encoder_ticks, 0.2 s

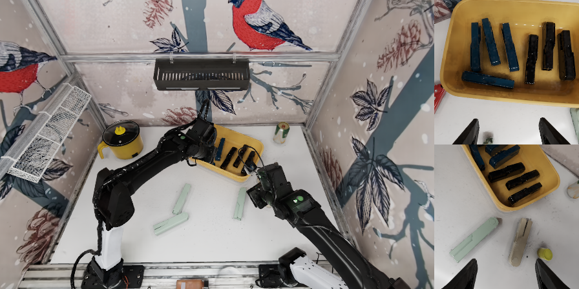R joints 27 53 48 -45 11 -12, 251 -208 182, 65 14 -75, 48 -84 26, 59. L joints -40 117 109 -49 -10 -14, 417 -13 173, 52 -21 -83, -39 -92 -1, 60. Camera -128 -54 869, 65 -1 -76, -1 -100 0
2358,2647,2593,1539,2173,1912,59,1588,3381,3289,1495,1936,1885,60

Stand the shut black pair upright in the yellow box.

2358,2647,2593,1539,2173,1912,60,1596,3342,3277,1485,1938,1886,60
